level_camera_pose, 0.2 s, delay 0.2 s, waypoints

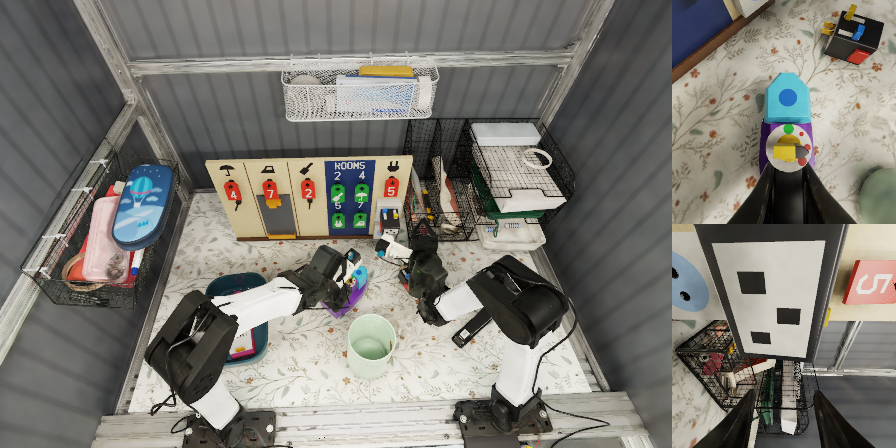R 216 742 552, 16 2 99, 2 -100 1, 54. L 2 826 419, 39 82 42, 73 1 -69, 24. Camera 900, -1 79 61, 100 2 0
R554686388516502599502400501054 L500707355539582542573501431024

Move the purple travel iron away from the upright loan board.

R554686388516502599501400502054 L489694347520585549592501460000
